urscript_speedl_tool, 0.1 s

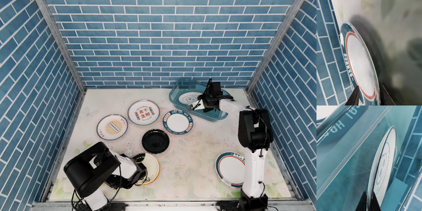R 252 807 692, -26 76 59, -30 -65 70, 5. L -266 855 280, -78 54 32, 49 84 -22, 29. Camera 878, 0 77 64, 100 0 0

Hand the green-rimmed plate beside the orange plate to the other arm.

speedl(in_tool([0.005, 0.004, 0.002, 0.00, 0.00, 0.00]), a=5) # right
rq_move(255) # right
speedl(in_tool([0.000, 0.000, 0.000, 0.00, 0.00, 0.00]), a=5) # left
rq_move(173) # left
